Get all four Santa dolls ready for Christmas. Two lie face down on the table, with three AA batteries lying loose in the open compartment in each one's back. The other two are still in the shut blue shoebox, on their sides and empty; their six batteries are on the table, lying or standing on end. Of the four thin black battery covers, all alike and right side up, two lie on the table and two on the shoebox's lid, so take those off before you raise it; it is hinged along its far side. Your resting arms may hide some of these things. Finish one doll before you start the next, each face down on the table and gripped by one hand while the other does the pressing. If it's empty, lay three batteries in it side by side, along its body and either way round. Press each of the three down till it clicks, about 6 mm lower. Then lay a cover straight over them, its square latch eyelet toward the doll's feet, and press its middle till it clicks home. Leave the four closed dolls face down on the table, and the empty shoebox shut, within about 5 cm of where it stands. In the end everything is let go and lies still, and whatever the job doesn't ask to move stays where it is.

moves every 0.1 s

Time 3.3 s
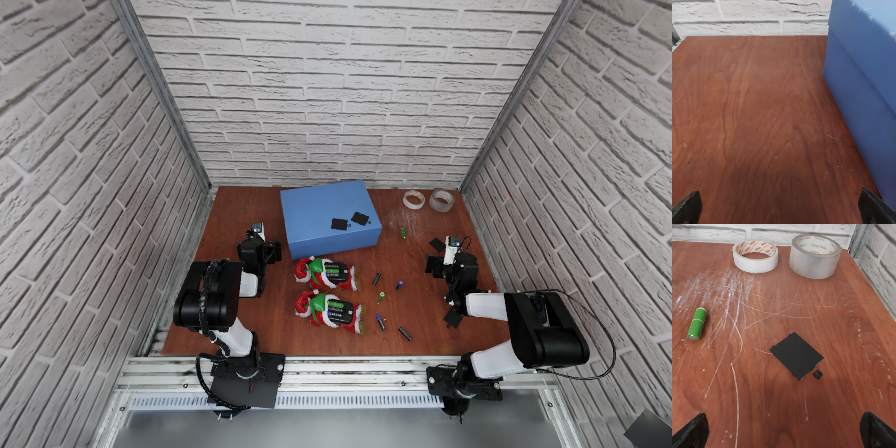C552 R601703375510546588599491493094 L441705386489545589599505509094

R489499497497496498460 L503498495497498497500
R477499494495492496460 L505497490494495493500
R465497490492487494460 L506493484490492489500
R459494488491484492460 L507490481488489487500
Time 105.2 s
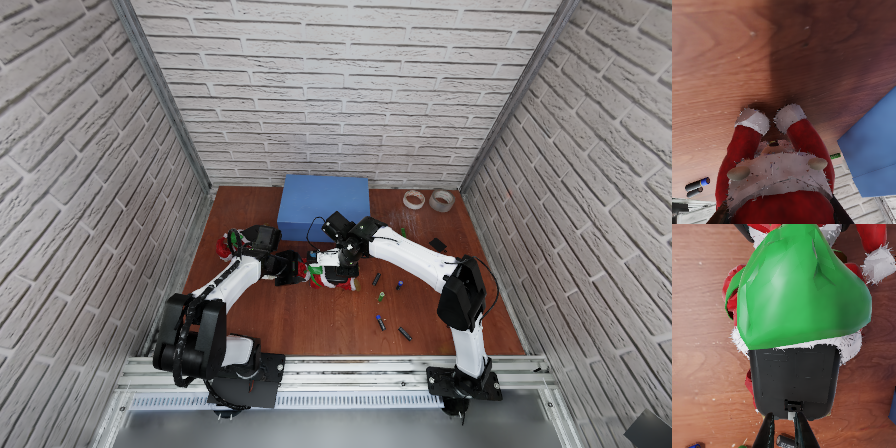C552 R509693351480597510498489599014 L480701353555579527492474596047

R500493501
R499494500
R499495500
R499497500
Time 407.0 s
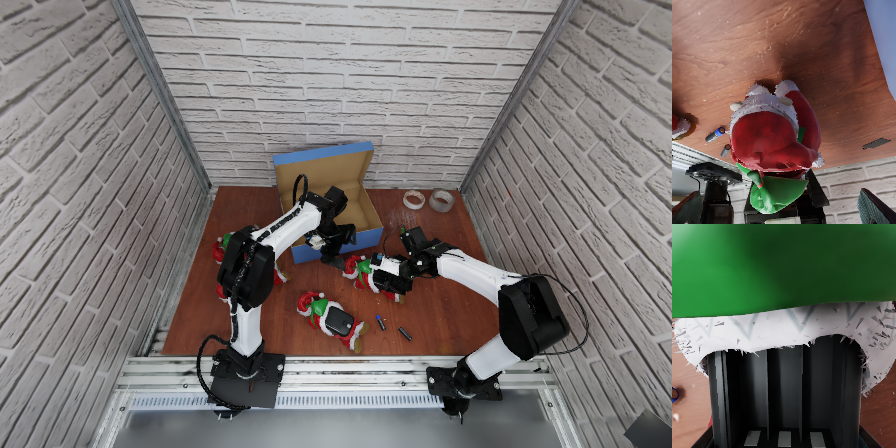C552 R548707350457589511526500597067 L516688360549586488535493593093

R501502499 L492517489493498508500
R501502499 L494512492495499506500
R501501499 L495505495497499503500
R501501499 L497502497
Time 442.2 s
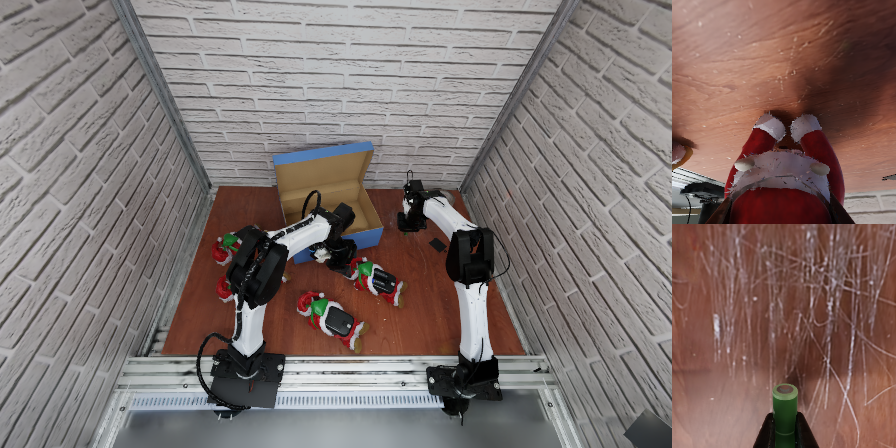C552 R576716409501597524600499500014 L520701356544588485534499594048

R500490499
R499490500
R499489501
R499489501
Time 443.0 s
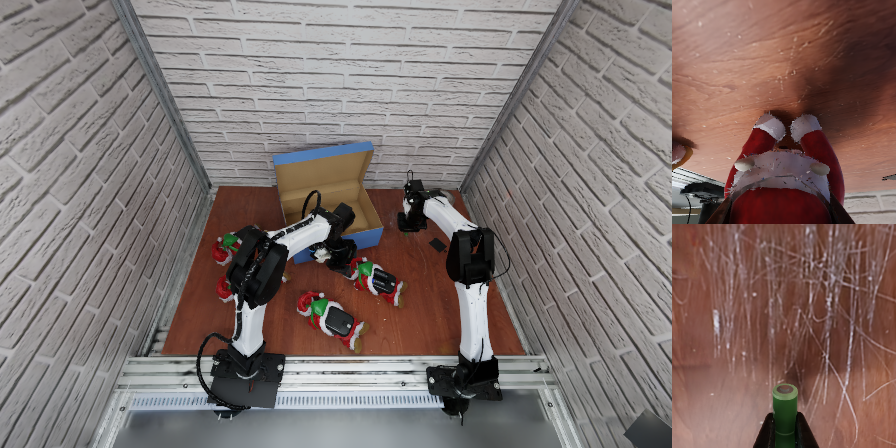C552 R576715409501597524600499500014 L520701356544588485534499594048

R499492502
R499496501
hold
hold
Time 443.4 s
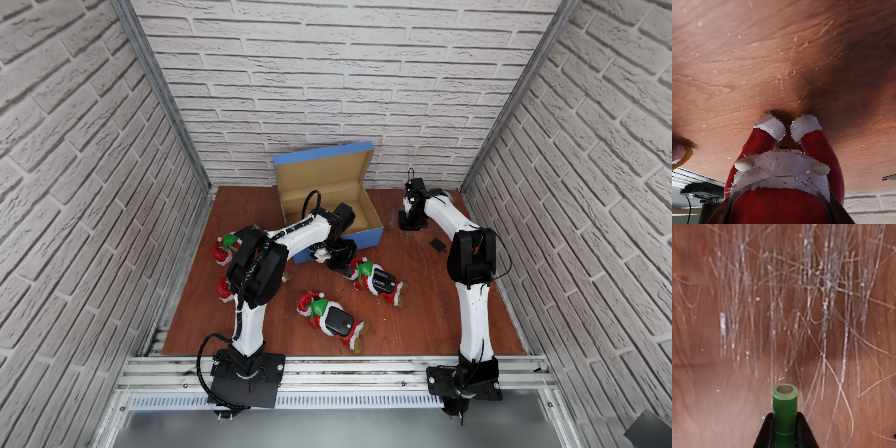C552 R576713409500597525600500500014 L520701356544588485534499594048

hold
R494498491501495500500
R488494482502489500500
R483490470503483500500
R478486467504478501500
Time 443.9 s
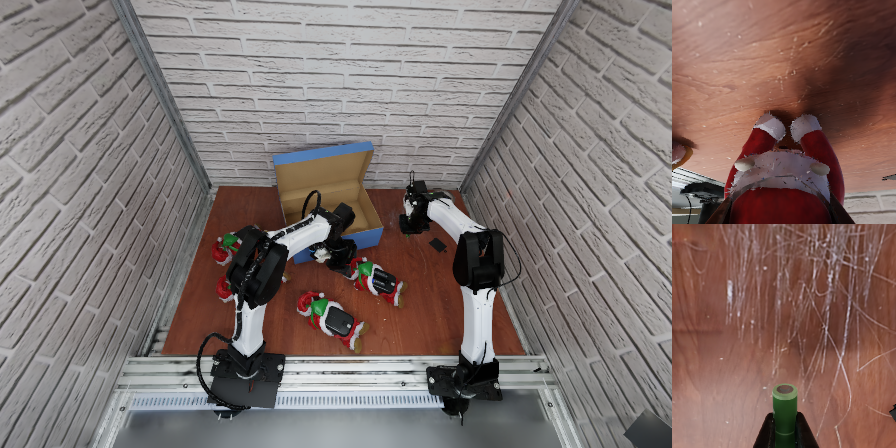C552 R575710402499597525600499508014 L520701356544588485534499594048

R480491478504481501500
R480493478504480501500
R481496475504478501500
R485501475502481500500
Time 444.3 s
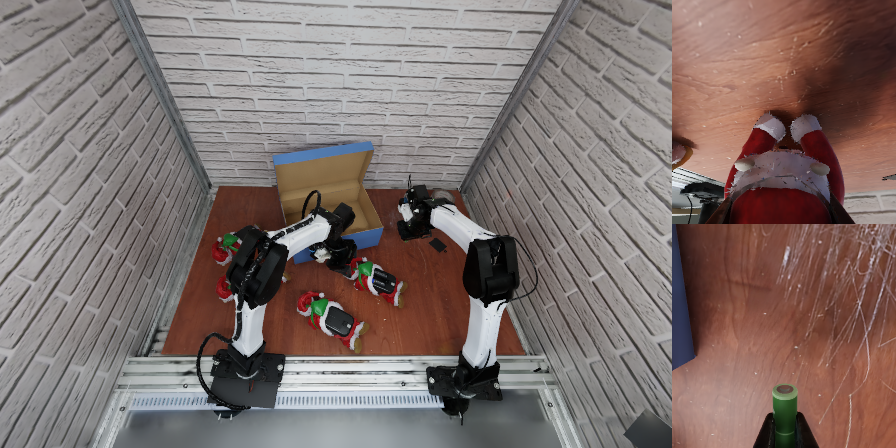C552 R570705394493596528597500525014 L520701356544588485534499594048

R481495473503479500500
R479492473504478501500
R483498475502481500500
R481496472502479501500
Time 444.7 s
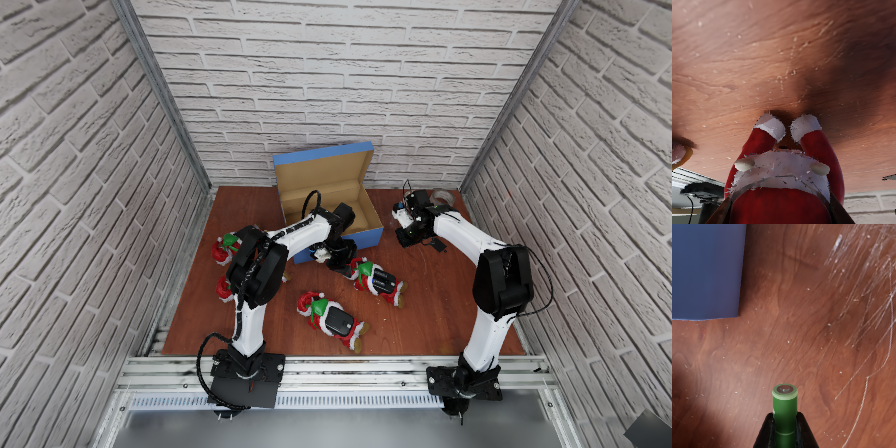C552 R565700386487594530591499542014 L520701356544588485534499594048

R481496470503478501500
R484501472501481500500
R481497470502479500500
R480496469502478500500
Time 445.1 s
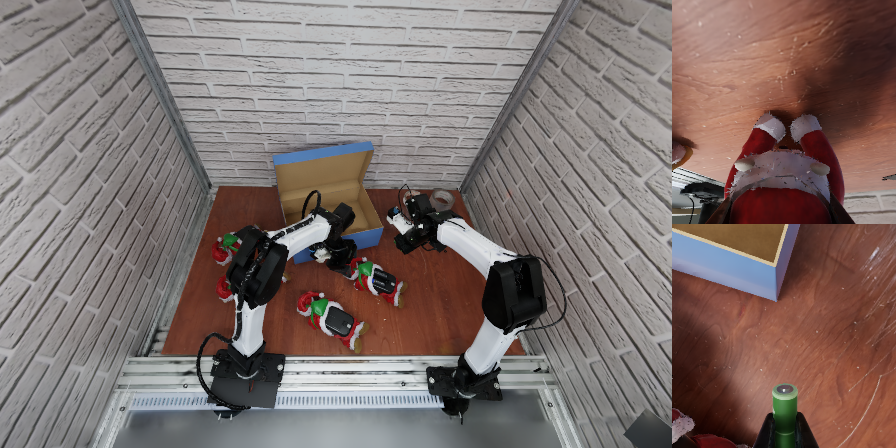C552 R561696377481593530582498558014 L520701356544588485534499594048

R484501470500481500500
R483498468500480500500
R482498465500478500500
R485503467499481500500
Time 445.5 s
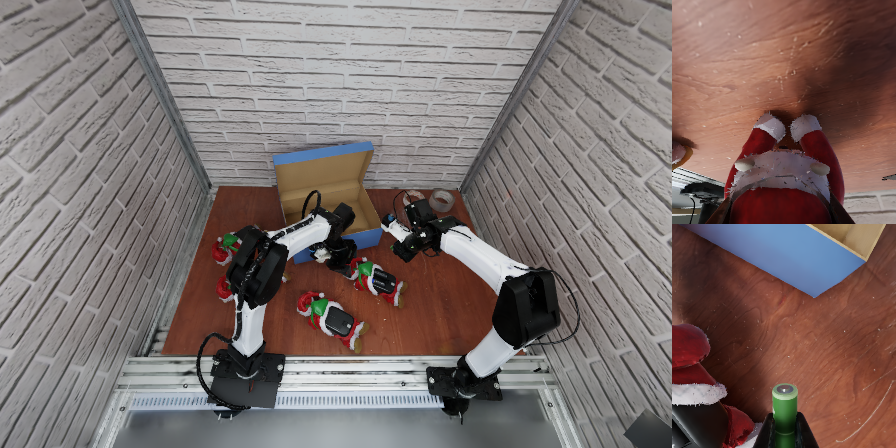C552 R556692369475592530570496571014 L520701356544588485534499594048

R483501464499479500500
R482500462500478500500
R486503467499481499500
R483503465499480499500
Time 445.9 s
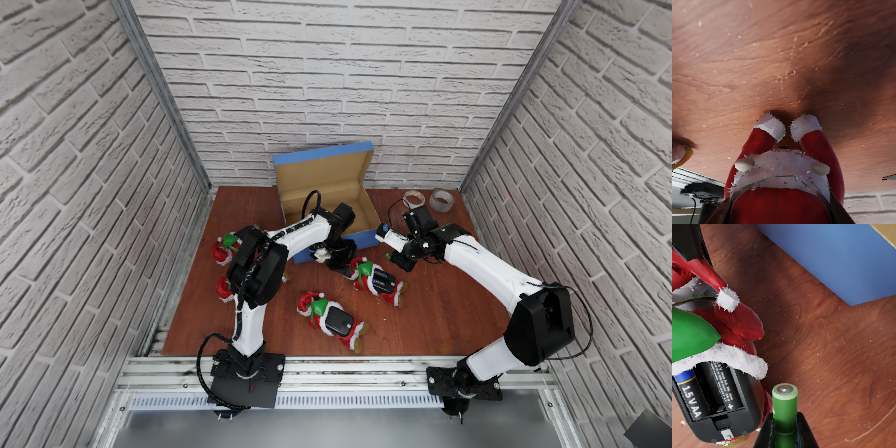C552 R551688360469591528556493583014 L520701356544588485534499594048

R483504466499480499500
R486509470497483499500
R484512472497483499500
R484515477498485499500
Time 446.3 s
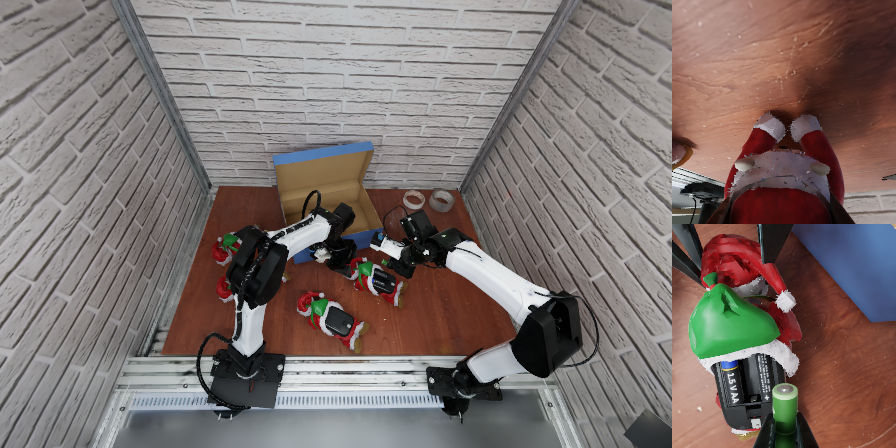C552 R547686353466591525543491590014 L520701356544588485534499594048

R485517479497487499500
R488520486497491500500
R491520493498494500500
R492523496498495500500
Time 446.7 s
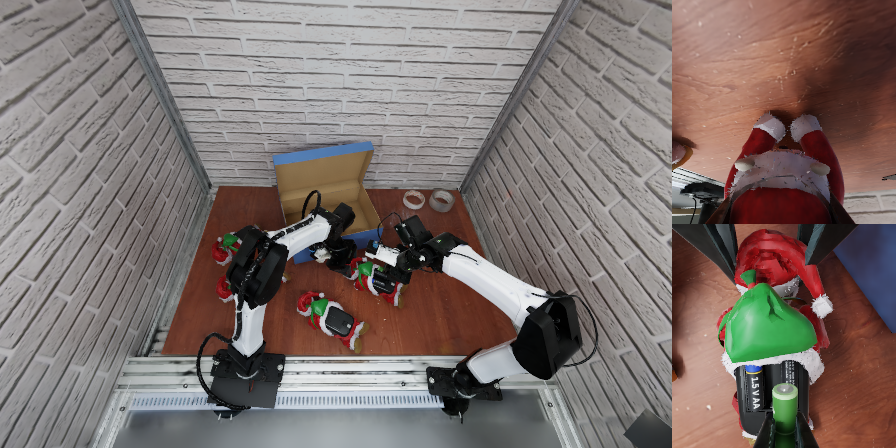C552 R544688349465591522536492593014 L520701356544588485534499594048

R491522496498495500500
R492523498498496500500
R492524498498497500500
R493526498497497500500
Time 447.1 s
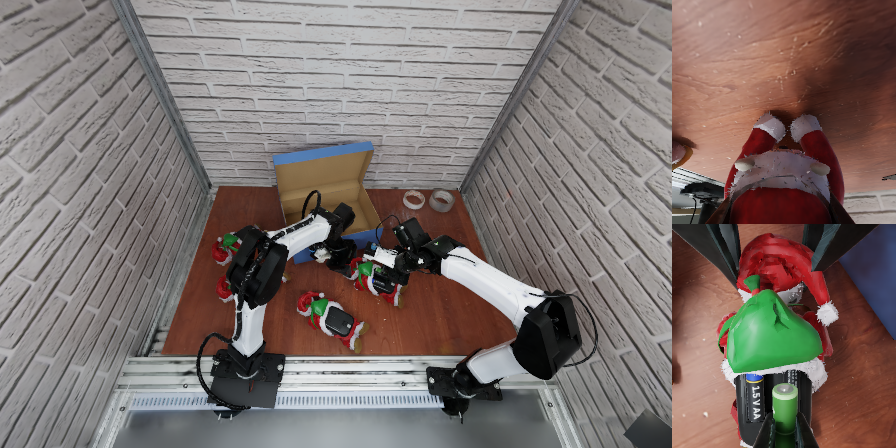C552 R543690350463590523535490593014 L520701356544588485534499594048

R493527498496497499500
R494525498496498499500
R495522497496498499500
R496519495496498499500
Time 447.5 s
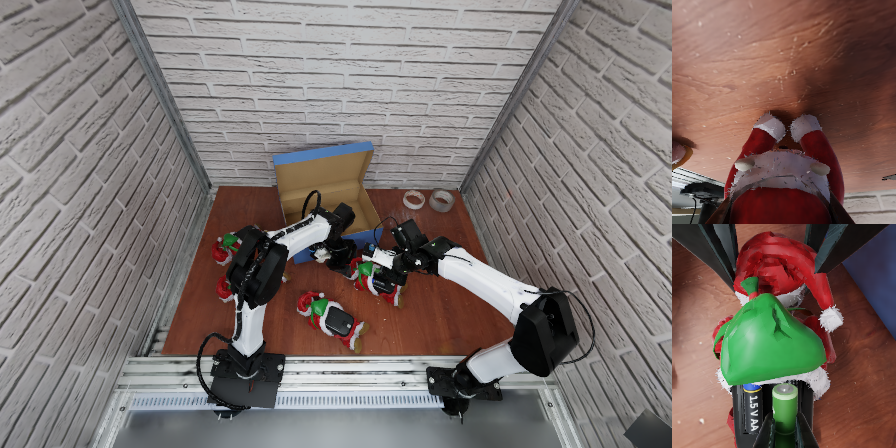C552 R542692350463590523534490593014 L520701356544588485534499594048

R497519495496498499500
R497519495496498499500
R497519495496498499500
R498516495496498499500
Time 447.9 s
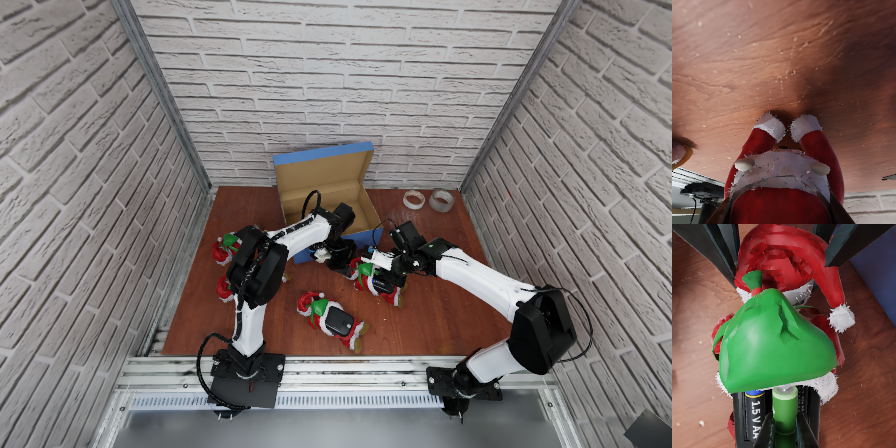C552 R542695349464591521534492594014 L520701356544588485534499594048

R498509497
R498503499
hold
hold
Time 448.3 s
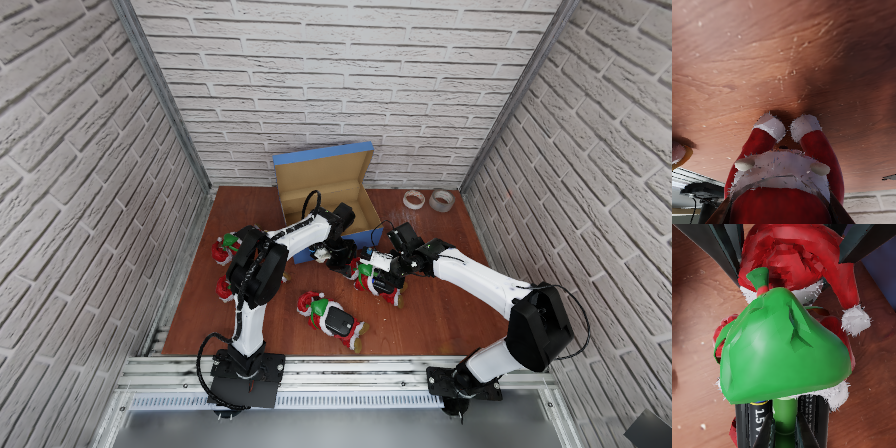C552 R541696349463591519533493594014 L520701356544588485534499594048

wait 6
R502500499
R503501498
R503500498
R502499499
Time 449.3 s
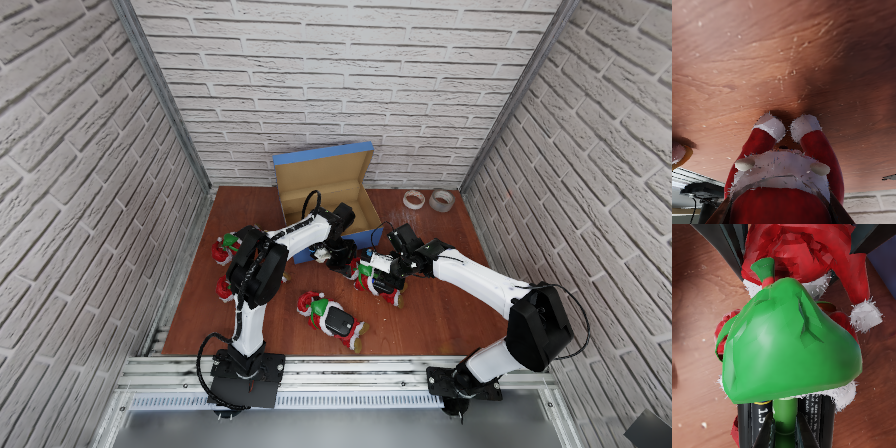C552 R542697348464591518532494594014 L520701356544588485534499594048

R501497500
R501497501
R501497501
R501497501
R501497501
R501497500
R501497500
R501497500
R501497500
R500498500
hold
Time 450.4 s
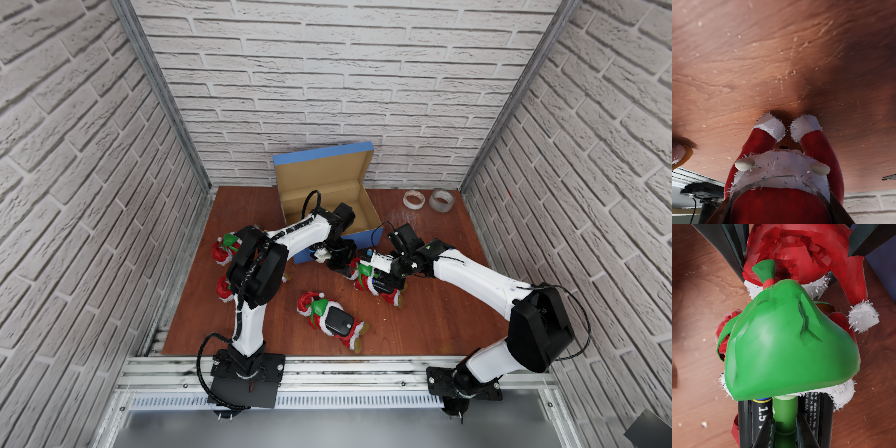C552 R542697348464591519532493594014 L520701356544588485534499594048

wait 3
R499499500
hold
hold
R500499501501501500514
R500499501501501500508
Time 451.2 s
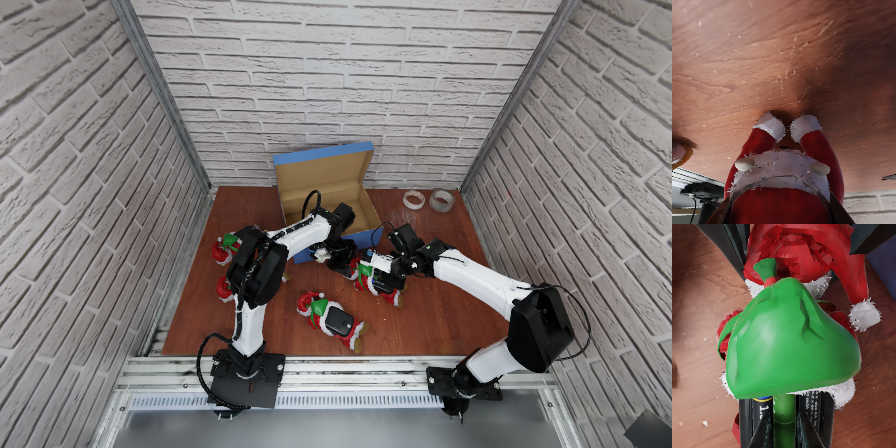C552 R542697348464591519532493594021 L520701356544588485534499594048

hold
hold
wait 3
R506490500
R511480497
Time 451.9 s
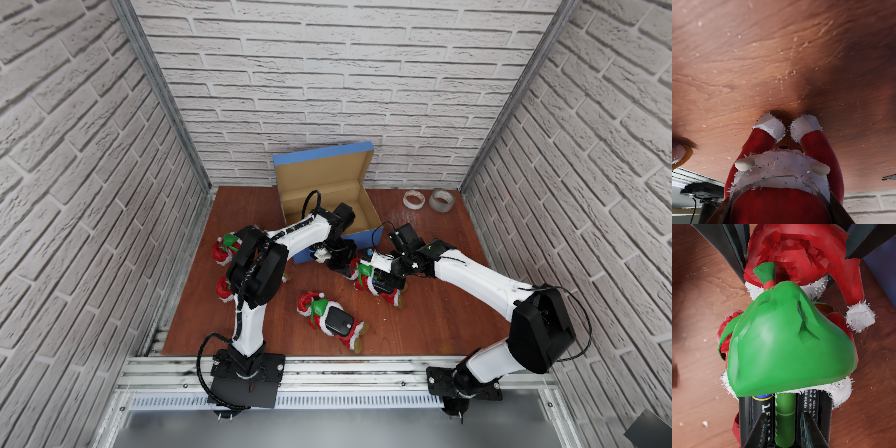C552 R542696348463591519532493594022 L520701356544588485534499594048

R514477494498502494500
R514477493497502489500
R513486495496502486495
R514498493494502485495
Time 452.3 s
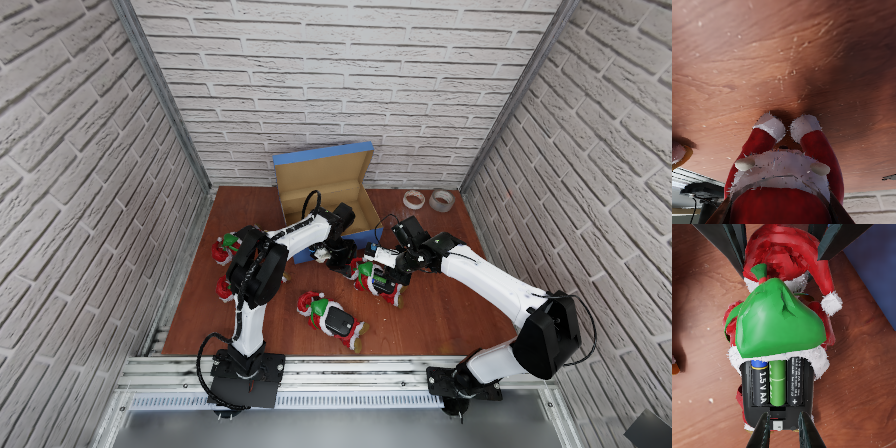C552 R545688348469593521534490594018 L520701356544588485534499594048

R512507492493502486492
R510510494493501488492
R508507496495501491494
R505503498497501494495
